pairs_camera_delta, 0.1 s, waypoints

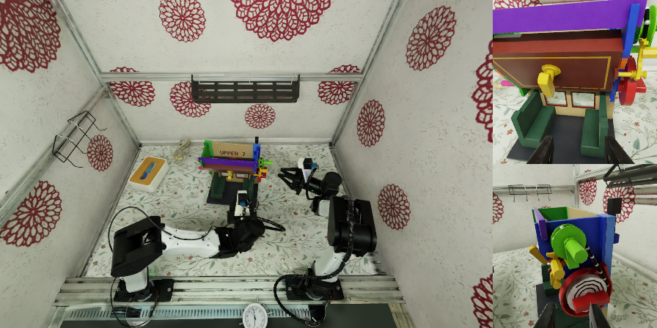R 145 36 821, -90 -36 24, 43 -65 62, 25. L -20 133 790, -5 -69 72, 100 0 7, 40. Camera 879, 0 -64 -77

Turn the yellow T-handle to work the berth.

R: position x=+0 y=+0 z=+0 rotation rx=-0.1 ry=+0.0 rz=-0.3 grip=+1 | L: position x=-26 y=-26 z=+6 rotation rx=-2.5 ry=-0.1 rz=+4.3 grip=-1
